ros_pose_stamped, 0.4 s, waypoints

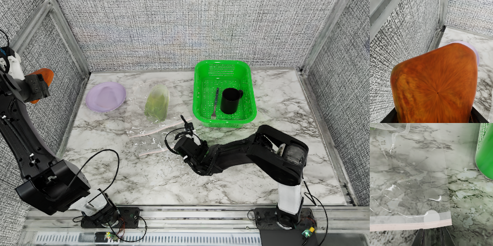R 288 17 25, 73 17 -66, 27 -96 6, 15. L 300 503 359, 69 25 -68, 33 -94 0, 66. Camera -174 17 863, 56 3 -83, 1 -100 -3
right_pose: {position: {x: 0.2879, y: 0.0167, z: 0.0248}, orientation: {x: -0.900, y: -0.138, z: -0.413, w: 0.032}}
right_gripper: {position: 0.0147}
left_pose: {position: {x: 0.2999, y: 0.5026, z: 0.3590}, orientation: {x: -0.903, y: -0.155, z: -0.395, w: 0.069}}
left_gripper: {position: 0.0664}

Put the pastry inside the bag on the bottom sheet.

right_pose: {position: {x: 0.2710, y: 0.0652, z: 0.0689}, orientation: {x: -0.854, y: -0.124, z: -0.505, w: 0.002}}
right_gripper: {position: 0.0000}
left_pose: {position: {x: 0.3000, y: 0.5024, z: 0.3589}, orientation: {x: -0.903, y: -0.155, z: -0.395, w: 0.068}}
left_gripper: {position: 0.0607}
